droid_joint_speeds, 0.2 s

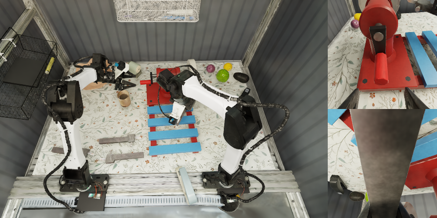R joints 39 100 86 -70 27 -110, 311 -149 154, 34 -29 -89, 54 84 -7, 24. L joints -4 126 95 -31 69 65, 466 109 146, 9 -94 -33, -99 -6 -9, 57. Camera -177 -38 863, 54 -1 -84, -2 -100 -1

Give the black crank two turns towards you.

[0.00, 0.00, -0.01, 0.00, 0.01, -0.01, 1.00, -0.03, 0.00, -0.03, 0.11, -0.02, -0.08, 0.42]
